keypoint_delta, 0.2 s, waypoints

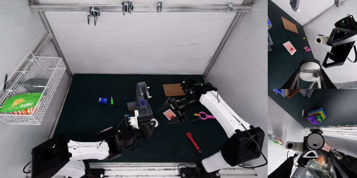R 160 634 351, -78 60 -18, 56 54 -63, 73. L 97 673 329, 75 12 65, 43 -83 -35, 43. Camera 877, 1 77 64, 100 -1 0

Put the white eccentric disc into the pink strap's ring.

R499500499499501501506505497 L501500498494488501514467495
